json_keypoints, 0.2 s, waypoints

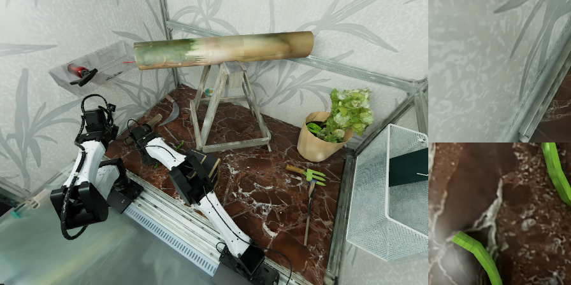R 170 257 22, 20 30 -93, 82 -57 -1, 29. L 144 497 150, 42 74 -53, 50 -68 -54, 22. Camera -117 -236 782, 54 32 -78, 51 -86 0
{"right": {"points": [146.8, 221.3, 134.3, 150.1, 271.4, 22.5, 190.7, 243.3, 22.0]}, "left": {"points": [93.5, 408.6, 214.1, 154.6, 482.6, 139.1, 133.6, 511.0, 161.7]}}

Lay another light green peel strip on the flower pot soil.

{"right": {"points": [145.4, 219.9, 130.3, 147.7, 268.9, 18.0, 188.8, 240.9, 17.7]}, "left": {"points": [93.4, 408.7, 214.0, 154.6, 482.5, 138.9, 133.5, 511.0, 161.5]}}
